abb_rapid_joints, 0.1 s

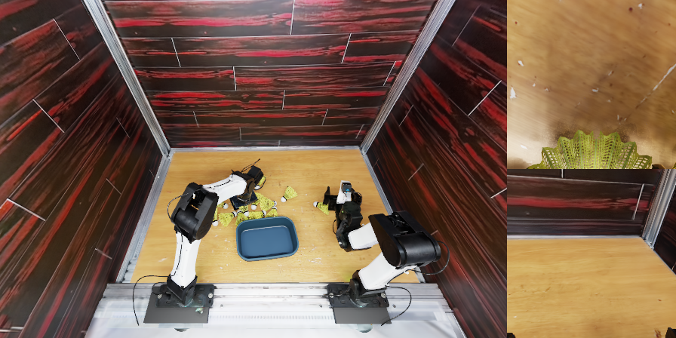R joints 6 94 14 72 19 -4, 373 -310 131, 97 -20 -14, -18 -98 11, 88. L joints -33 120 85 -47 -13 -58, 373 113 33, 23 13 -97, 44 -90 -1, 62. Camera -118 45 884, 63 2 -77, 0 -100 -2
T_ROB_R: MoveAbsJ [6.4,93.8,14.0,71.9,18.6,-3.6], vmax, fine, tool0;
T_ROB_R: g_MoveTo 88.2;
T_ROB_L: MoveAbsJ [-33.0,119.8,84.7,-47.1,-13.4,-58.1], vmax, fine, tool0;
T_ROB_L: g_MoveTo 62.1;

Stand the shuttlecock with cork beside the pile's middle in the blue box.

T_ROB_R: MoveAbsJ [6.5,91.1,14.6,65.9,18.0,-4.7], vmax, fine, tool0;
T_ROB_L: MoveAbsJ [-32.9,118.9,84.8,-49.6,-12.6,-58.7], vmax, fine, tool0;
T_ROB_L: g_MoveTo 57.1;
